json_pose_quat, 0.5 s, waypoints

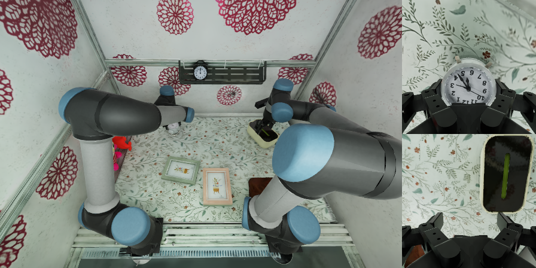R 475 -296 180, 0 0 -100, 46 -89 0, 85. L 619 237 52, 0 0 -100, 44 -90 0, 75. Camera -129 59 876, 64 -1 -77, -1 -100 0
{"right": {"position": [0.475, -0.296, 0.180], "rotation": [0.000, 0.971, 0.237, -0.003], "gripper": 0.085}, "left": {"position": [0.619, 0.237, 0.052], "rotation": [0.002, -0.975, -0.224, 0.000], "gripper": 0.075}}

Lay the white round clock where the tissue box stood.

{"right": {"rotation": [0.001, 0.971, 0.237, -0.002]}, "left": {"position": [0.617, 0.237, 0.047], "rotation": [0.001, -0.975, -0.223, 0.000], "gripper": 0.035}}
